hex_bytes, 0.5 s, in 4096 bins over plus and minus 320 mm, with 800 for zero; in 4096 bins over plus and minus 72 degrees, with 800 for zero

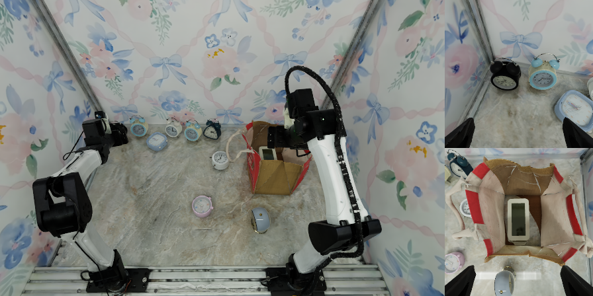R 212 546 469, -2 86 50, 100 2 -1, 91. L -474 699 640, -19 51 84, 97 -1 23, 91. Camera 877, 1 78 63, 100 -1 0

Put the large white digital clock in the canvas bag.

done
